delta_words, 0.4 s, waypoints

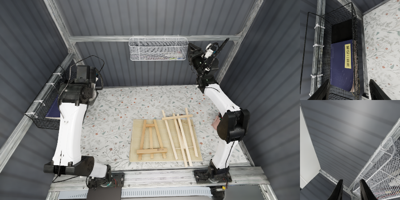R 225 379 705, -34 -38 86, 19 87 46, 26. L -334 469 425, -55 62 55, 74 67 -1, 58. Camera 876, -1 77 64, 100 1 0

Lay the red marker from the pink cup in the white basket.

done
